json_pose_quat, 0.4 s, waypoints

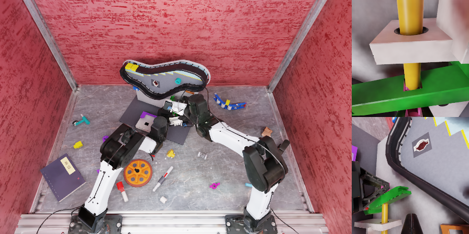R 479 -22 203, 82 43 -38, 52 -30 80, 0. L 527 30 109, 98 -20 -1, -1 1 -100, 15. Camera -132 21 962, 57 -3 -82, -1 -100 3
{"right": {"position": [0.479, -0.022, 0.203], "rotation": [0.153, 0.602, 0.572, 0.536], "gripper": 0.000}, "left": {"position": [0.527, 0.030, 0.109], "rotation": [0.447, -0.449, 0.553, -0.541], "gripper": 0.015}}

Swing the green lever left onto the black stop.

{"left": {"position": [0.528, 0.030, 0.110], "rotation": [0.449, -0.449, 0.552, -0.541], "gripper": 0.025}}
